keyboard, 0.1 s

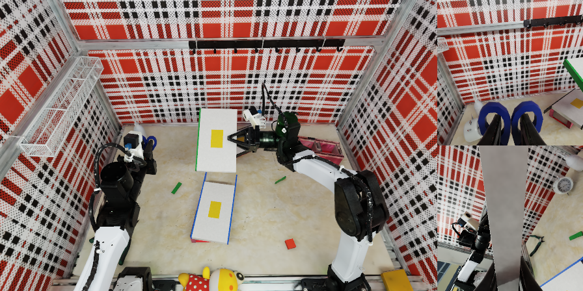R 37 591 513, -100 1 4, 2 93 37, 16. L -228 548 460, 10 1 99, 99 8 -10, 20. Camera 890, -1 77 63, 100 1 0

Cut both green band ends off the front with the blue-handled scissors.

R> d8 f5 w2 k2 x16 L> a3 f20 s4 k5 j1 x19
